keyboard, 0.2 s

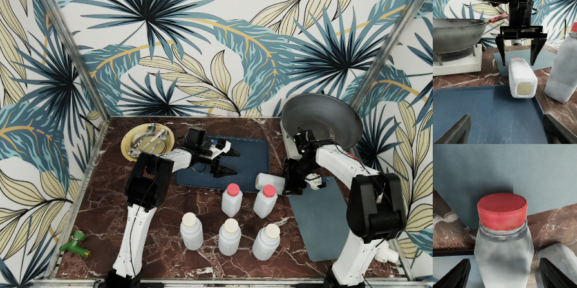R 264 822 454, -27 96 5, -17 0 -98, 77. L 79 798 525, 97 14 -18, -18 0 -98, 81. Camera 884, 1 79 61, 100 -1 0

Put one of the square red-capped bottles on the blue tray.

R> a2 f6 w1 j1 L> s1 k1
